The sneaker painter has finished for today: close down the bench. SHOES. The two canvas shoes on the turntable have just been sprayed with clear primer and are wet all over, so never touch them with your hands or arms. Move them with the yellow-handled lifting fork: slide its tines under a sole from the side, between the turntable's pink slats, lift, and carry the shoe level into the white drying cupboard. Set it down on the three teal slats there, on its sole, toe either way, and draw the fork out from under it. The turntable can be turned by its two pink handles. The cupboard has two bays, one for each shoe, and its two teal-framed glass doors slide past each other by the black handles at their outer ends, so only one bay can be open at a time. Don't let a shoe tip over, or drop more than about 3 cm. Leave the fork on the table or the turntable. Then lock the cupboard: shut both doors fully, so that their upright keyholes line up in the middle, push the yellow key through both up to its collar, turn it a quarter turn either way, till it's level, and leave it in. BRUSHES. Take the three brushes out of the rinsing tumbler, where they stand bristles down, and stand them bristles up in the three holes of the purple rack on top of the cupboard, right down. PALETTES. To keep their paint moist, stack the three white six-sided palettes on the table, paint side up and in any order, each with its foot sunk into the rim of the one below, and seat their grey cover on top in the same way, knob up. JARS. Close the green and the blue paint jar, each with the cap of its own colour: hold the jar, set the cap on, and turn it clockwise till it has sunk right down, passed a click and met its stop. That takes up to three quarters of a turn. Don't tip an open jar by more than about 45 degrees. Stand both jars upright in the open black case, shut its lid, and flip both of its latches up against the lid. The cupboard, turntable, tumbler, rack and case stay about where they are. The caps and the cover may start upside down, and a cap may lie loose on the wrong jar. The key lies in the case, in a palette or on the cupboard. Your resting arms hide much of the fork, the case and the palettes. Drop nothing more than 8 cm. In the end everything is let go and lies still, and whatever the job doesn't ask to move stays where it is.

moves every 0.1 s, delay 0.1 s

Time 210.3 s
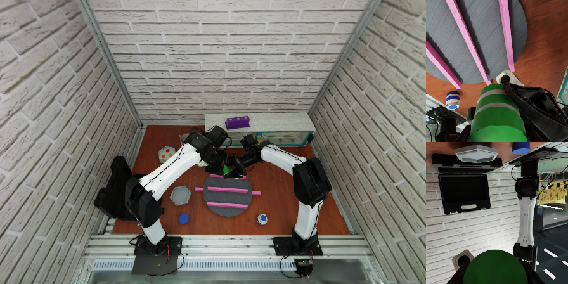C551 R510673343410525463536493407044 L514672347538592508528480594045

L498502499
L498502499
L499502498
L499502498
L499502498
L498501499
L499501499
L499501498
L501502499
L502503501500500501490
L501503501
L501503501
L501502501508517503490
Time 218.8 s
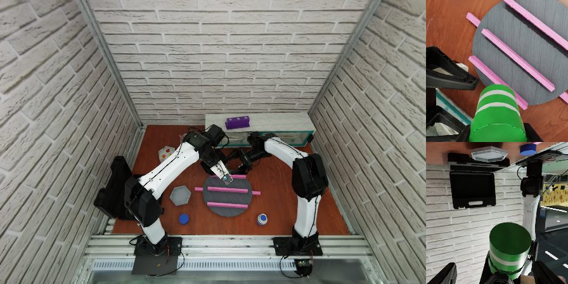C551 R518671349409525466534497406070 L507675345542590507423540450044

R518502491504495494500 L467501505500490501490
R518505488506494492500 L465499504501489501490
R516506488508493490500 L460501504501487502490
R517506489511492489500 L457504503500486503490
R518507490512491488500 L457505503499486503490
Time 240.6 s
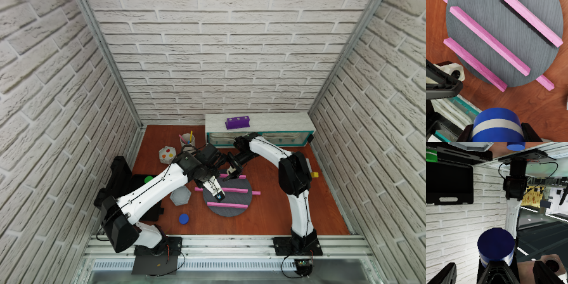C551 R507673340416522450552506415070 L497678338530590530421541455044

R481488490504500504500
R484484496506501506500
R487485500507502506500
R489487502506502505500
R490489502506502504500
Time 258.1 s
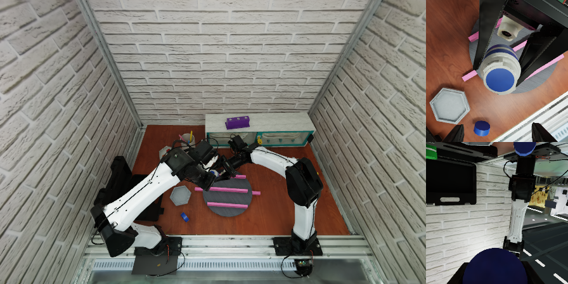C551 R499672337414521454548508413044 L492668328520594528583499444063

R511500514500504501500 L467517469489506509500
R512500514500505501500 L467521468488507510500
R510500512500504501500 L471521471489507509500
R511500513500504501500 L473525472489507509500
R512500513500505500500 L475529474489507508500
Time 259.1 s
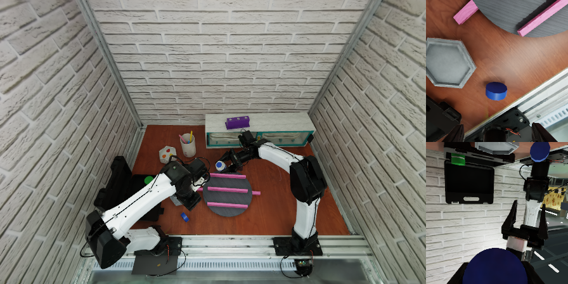C551 R507671349409521465537508407044 L473687312499600505574504433063

R503501503 L491531489492505505500
R501501499 L490532489492505505500
R501501498 L493522492494504504500
R501501497 L494517493495503503500
R501502497 L494515494495503503500
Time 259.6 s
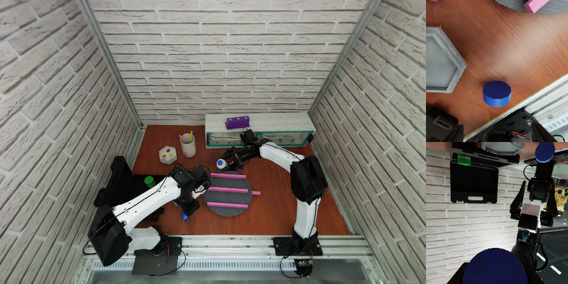C551 R508671351408521467535509407044 L471699309493600499570504429063

R501501498 L492517491494503503500
R501498499 L492515491494502504500
R501497499 L492513492495502503500
R501497499 L493511493495502503500
R501497499 L492510492495502503500
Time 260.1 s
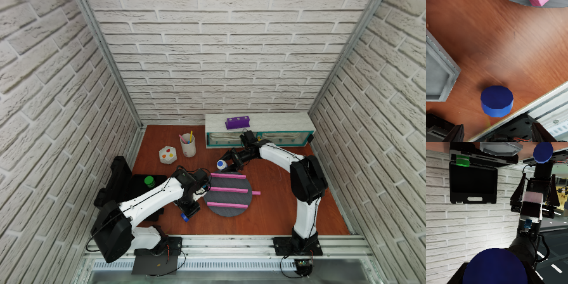C551 R508672350408520467535508407044 L470704308490599496569504427063

R501497500 L492510492495501503500
R501497500 L491510492495501503500
R501497500 L492507492496501503500
R500497500 L493504493496501503500
R500497499 L493502494496501502500
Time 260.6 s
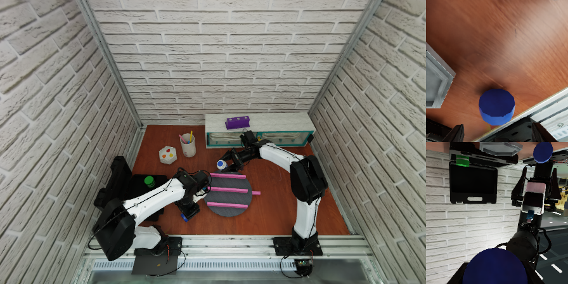C551 R508672350408520467535507407044 L469707307489599494568503426063

R500498499 L493502493496501503500
R500498500 L493501493496500502500
L493501493496500502500
L493501493497500502500
L494500493497500502500
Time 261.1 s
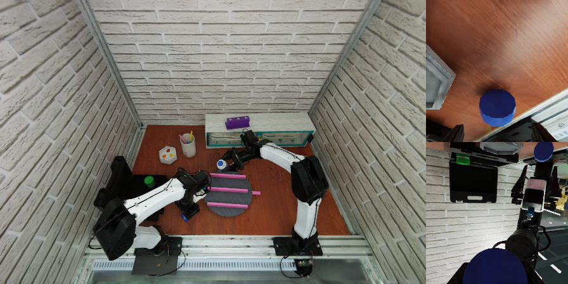C551 R508671350408520467535508407044 L469707307489599494567503426063

L495499494497500502500
L497499496
L499499498
hold
hold
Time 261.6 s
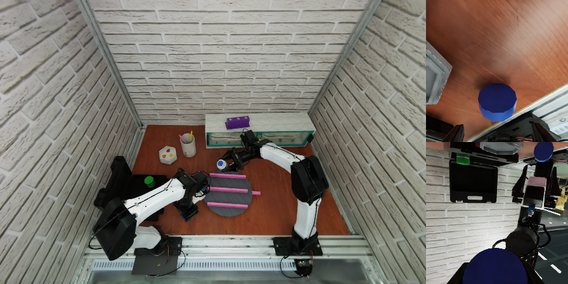C551 R508671350408520467535508407044 L467707305486599491567503426063

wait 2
L500509500
L498517498501499500500
L498519498
L501518501
L504515504503499497500
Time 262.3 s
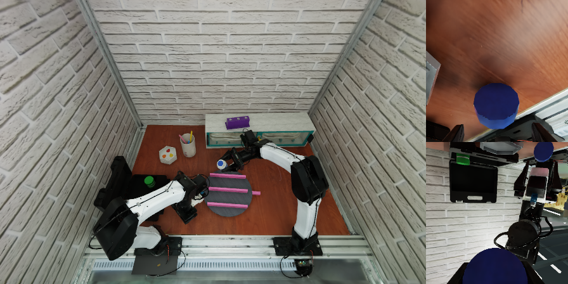C551 R508671350408520467535508407044 L465711303484598489567502426063

L504515504503499497500
L503514504502499498500
L504511504502499498500
L504511504502499498500
L503511503503499498500
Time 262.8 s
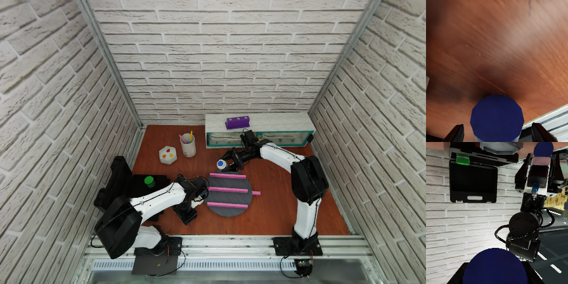C551 R508671350408520467535508407044 L465716303485598490567502426063

L502512503502499498500
L503509503
L504506504
L504504504
L503503503
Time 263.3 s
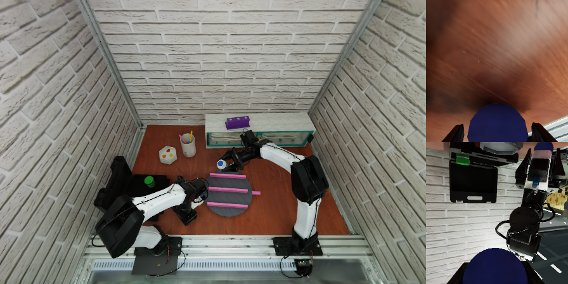C551 R508671350408520467535508407044 L465718303486598490568502426063

L502503503
L502503502
L502502502
L502502501501500499469
L501501501501500500469
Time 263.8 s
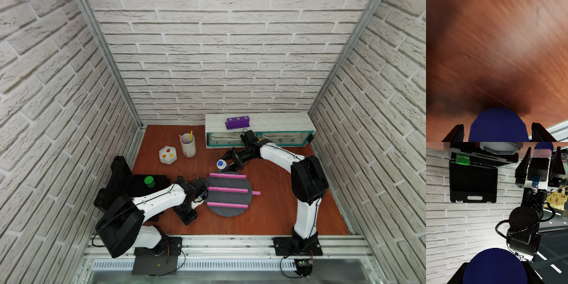C551 R508671350408520467535508407044 L465719304487599491568503427056

L501500500500500500484
L500500500500500500489
L500500500500500500489
L500500500500500500489
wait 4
L500488500
L500476500
L502468502502500499490
L503465505504500497490
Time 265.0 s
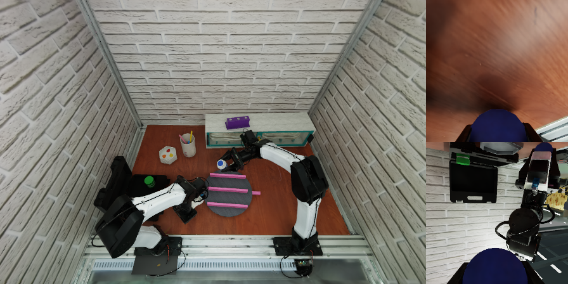C551 R508671350408520467535508407044 L466717304487599491568503427044

L505468512506501493490
L506472518508502490490
L510476529512503486490
L515478537514504483490
L519482545516505481490
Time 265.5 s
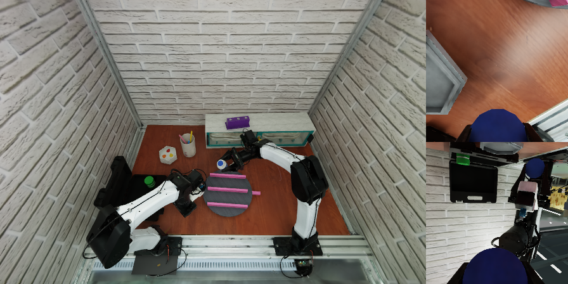C551 R508671350408520467535508407044 L468708311497600501569503428044

L522484550518506479490
L521486541515506483490
L522487543516506483490
L523488546517507482490
L519489541515505484490
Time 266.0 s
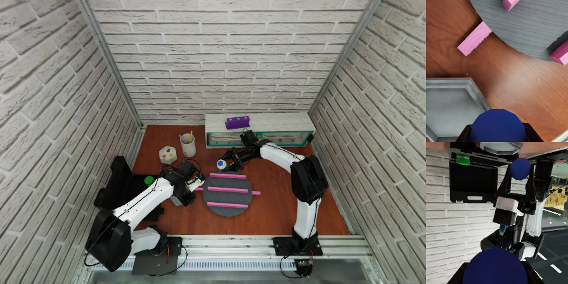C551 R508671350408520467535508407044 L472706325514598515568501427044

L520492544516506483490
L521495545516506482490
L518497540514506484490
L519497543516506484490
L521496547518506482490
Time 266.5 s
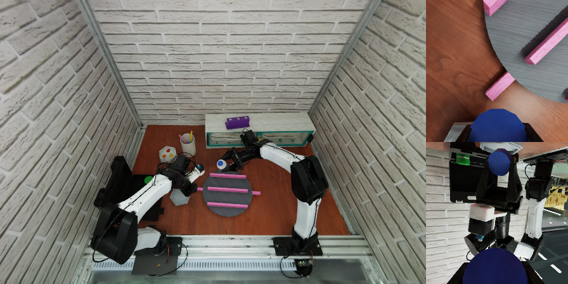C551 R508671350408520467535508407044 L476707339530591527567500426044

L519495543517505484490
L519495546518505483490
L521493549519506482490
L518492545518506484490
L518492546519506483490
